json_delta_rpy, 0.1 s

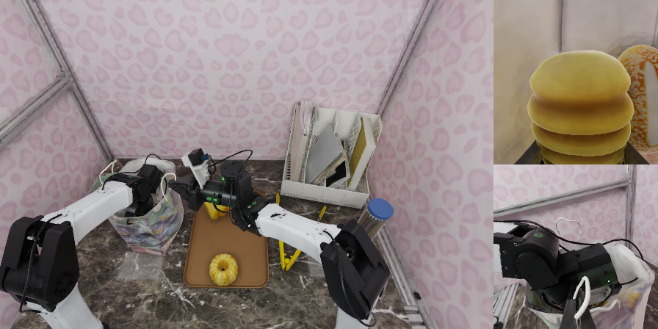R 337 140 304, 25 97 -4, 94 -25 -23, 5. L 349 267 87, 17 17 -97, -5 -98 -18, 58. Camera -91 -45 810, 71 -1 -71, 0 -100 2

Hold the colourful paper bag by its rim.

{"right": {"grip": 0.00}, "left": {"position": {"x": -0.3, "y": 0.4, "z": -0.4}, "grip": 0.84}}
